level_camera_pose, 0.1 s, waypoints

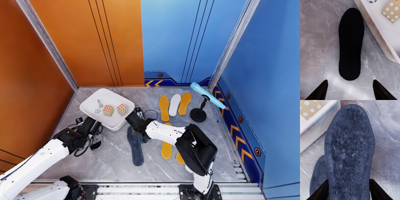R -63 719 398, -12 82 56, 97 -1 22, 61. L -330 670 297, -27 86 44, 86 0 51, 76. Camera 788, 0 76 65, 100 1 0
R484680350488582556597499522061 L418668324473586544586500551076

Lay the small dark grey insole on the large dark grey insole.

R481679335489582556598499521021 L417668324473586544586500552077
